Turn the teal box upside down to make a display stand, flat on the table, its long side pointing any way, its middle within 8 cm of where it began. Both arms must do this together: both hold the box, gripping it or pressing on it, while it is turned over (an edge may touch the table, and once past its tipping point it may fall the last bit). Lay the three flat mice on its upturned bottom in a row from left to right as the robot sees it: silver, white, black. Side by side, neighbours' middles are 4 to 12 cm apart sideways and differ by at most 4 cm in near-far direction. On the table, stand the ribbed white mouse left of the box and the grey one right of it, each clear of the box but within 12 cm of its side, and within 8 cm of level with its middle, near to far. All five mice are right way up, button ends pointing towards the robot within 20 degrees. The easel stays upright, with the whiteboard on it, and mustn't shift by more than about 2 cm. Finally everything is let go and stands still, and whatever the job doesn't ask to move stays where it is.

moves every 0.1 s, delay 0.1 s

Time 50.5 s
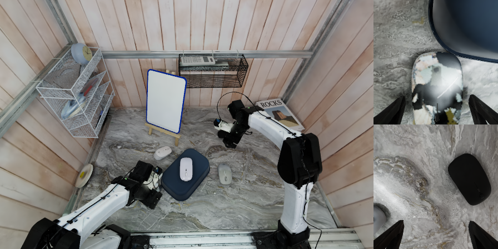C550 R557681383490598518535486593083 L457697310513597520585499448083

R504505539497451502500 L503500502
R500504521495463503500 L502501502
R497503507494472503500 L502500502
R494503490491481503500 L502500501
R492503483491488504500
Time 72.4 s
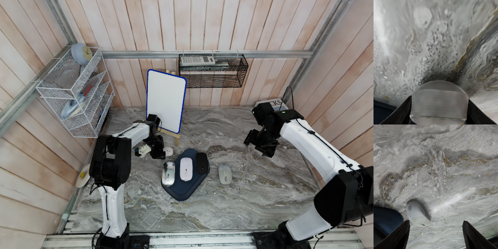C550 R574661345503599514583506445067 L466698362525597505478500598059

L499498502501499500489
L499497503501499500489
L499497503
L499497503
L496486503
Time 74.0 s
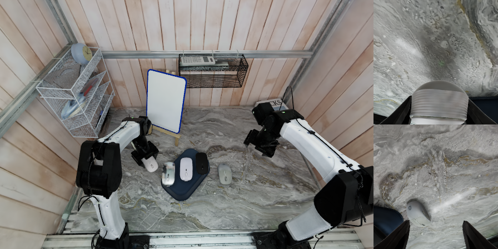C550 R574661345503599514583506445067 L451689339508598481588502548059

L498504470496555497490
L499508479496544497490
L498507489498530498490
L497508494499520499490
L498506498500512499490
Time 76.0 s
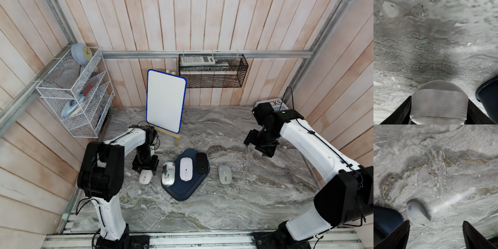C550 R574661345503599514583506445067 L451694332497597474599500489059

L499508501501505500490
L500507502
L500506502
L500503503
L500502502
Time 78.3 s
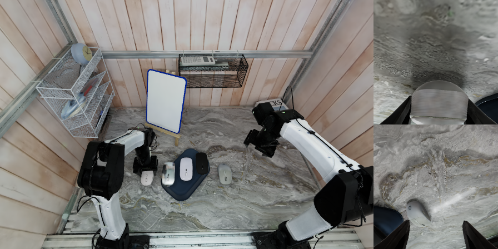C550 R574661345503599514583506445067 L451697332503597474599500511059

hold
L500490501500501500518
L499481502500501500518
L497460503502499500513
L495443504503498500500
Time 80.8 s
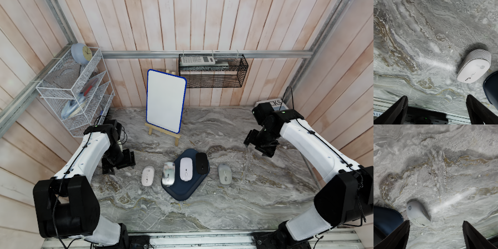C550 R574661345503599514583506445067 L429672327501600495594501533076

hold
hold
hold
hold
hold
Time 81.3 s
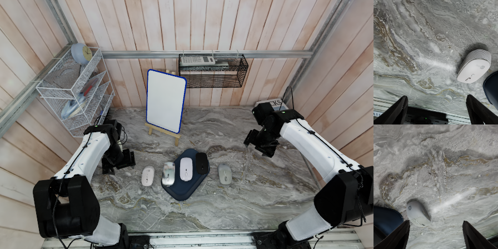C550 R574661345503599514583506445067 L429672328501600495594501533076

hold
hold
hold
hold
hold
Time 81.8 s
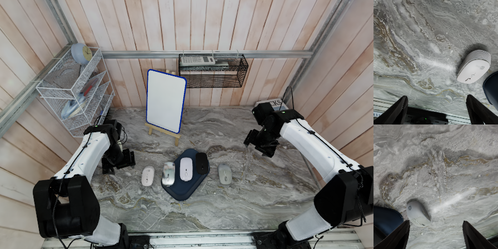C550 R574661345503599514583506445067 L429672328501600495594501533076

done
